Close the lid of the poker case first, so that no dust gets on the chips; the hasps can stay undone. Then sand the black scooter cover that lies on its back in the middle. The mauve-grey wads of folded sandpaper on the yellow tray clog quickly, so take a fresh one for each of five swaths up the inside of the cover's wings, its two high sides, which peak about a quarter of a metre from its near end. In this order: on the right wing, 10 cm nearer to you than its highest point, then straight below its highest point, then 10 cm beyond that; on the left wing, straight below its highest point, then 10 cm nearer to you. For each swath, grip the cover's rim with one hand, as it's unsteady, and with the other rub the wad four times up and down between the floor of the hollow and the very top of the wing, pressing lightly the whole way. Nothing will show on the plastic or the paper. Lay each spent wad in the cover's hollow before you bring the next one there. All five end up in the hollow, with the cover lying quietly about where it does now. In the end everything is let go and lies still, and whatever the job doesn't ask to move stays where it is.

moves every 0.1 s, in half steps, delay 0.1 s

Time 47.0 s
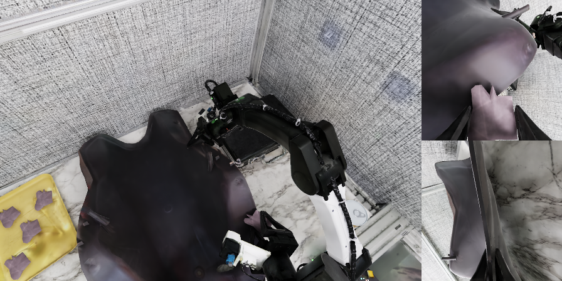C558 R477662346422557474560579491008 L525642283481545587536420549051

L506508501505490547490
L471480474507484535490
L435490461502478529490
L417506467498472522490
L410520472495470516490
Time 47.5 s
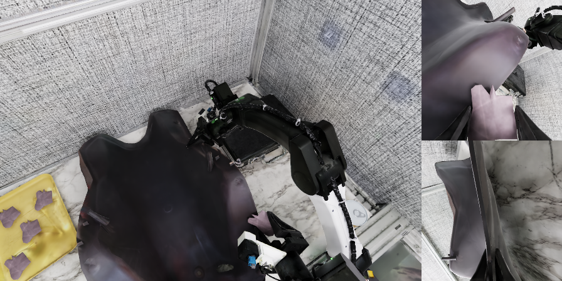C558 R477662346422557474560579491008 L525643283467538586549429550051

L423542485492476514490
L434558498487482513490
L432570493486492504490
L432580481485502494490
L438576471487508483490
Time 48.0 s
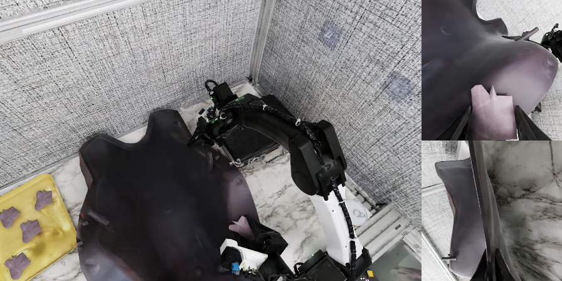C558 R477662346422557474560579491008 L514650280457541580546433558051

L448560478489510475490
L463556488489512471490
L484552491491514464490
L480556486488512472490
L465564481485510482490
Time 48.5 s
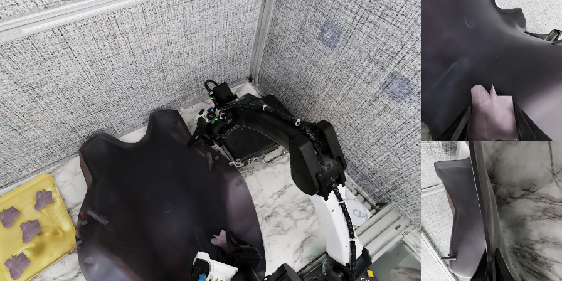C558 R477662346422557474561579490008 L504659275467551580537429560051

L468572479482510487490
L475578479478510487490
L477582480476508490490
L474590478472506493490
L470602473467504497490
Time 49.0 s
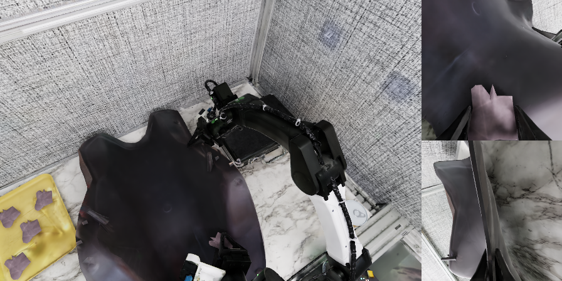C558 R477662346422557474561579490008 L502661274479555581526423559051

L465616468463502499490
L452618463459498503490
L438622459455494509490
L426624449450492514490
R502504501 L427624450451492520490
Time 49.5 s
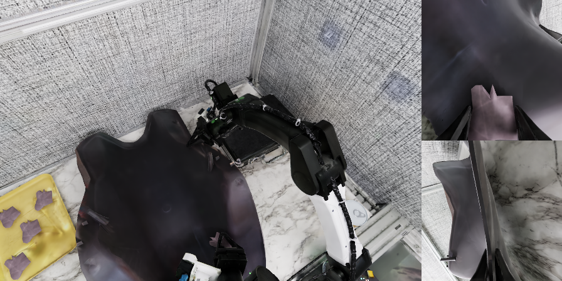C558 R476661346421556474559580491008 L502662274485559580518422561051

R502504501 L430622449454494524490
R502504501 L430620449455496529490
R502504501 L430620449457498530490
R502504501 L432620450456498532490
R502504501 L431620448457498533490
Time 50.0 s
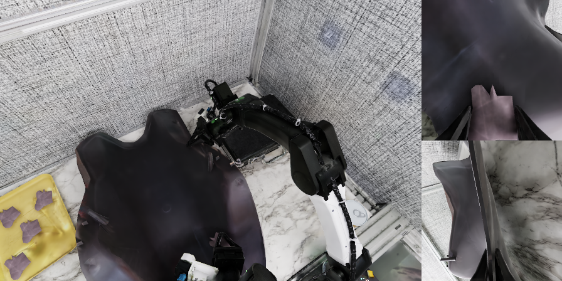C558 R476661346421556474559580491008 L501663274487561578513423562050

R502504501 L430618449457498533490
R502504501 L430618449457498533490
R502504501 L430618449457498533490
L430620449457498533490
R502504501 L430618449457498533490
L430618449457498533490
L430618449457498533490
L500500500500500500490
hold
L497506501
L497510498
L497510498
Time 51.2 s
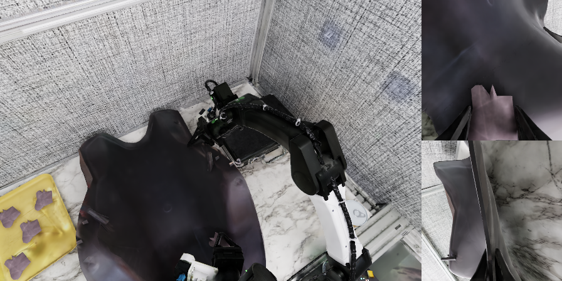C558 R477662346422557475561579490008 L501662274487561578513423563050

L498510499
L498510499
L492504493
L487498487
L487498487
L487500490
L492498493
L492500493
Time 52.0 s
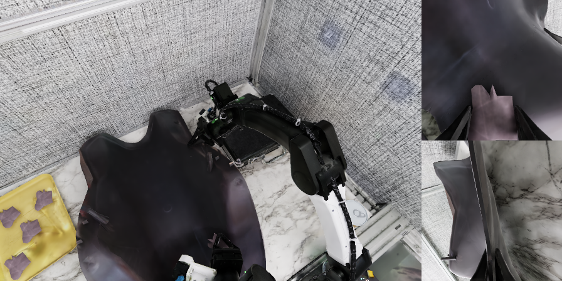C558 R477662346422557475561579490008 L500662273486562577514424563050

L494500494
L494500494
L495498497
hold
hold
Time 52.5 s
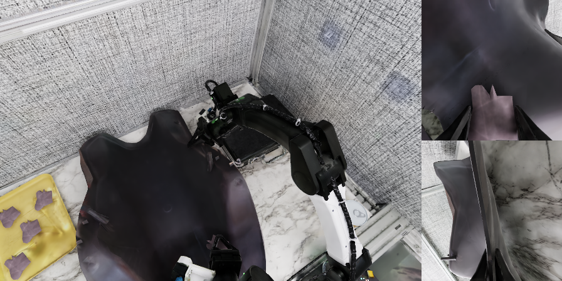C558 R477662346422557475561579490008 L499662272486562577514424564050

hold
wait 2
L501508503501502517490
L501518503504504533490
L498546496495508532490
L495576488486510527490
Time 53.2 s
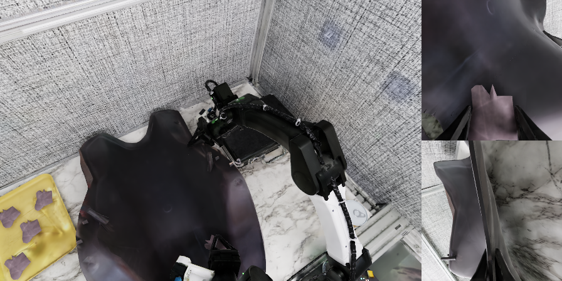C558 R477662346422557475561579490008 L498663272484561577518425563050

L495568488484508519490
L494562487483504509490
L495556488483502501490
L486552485481498500490
L473556482477494503490
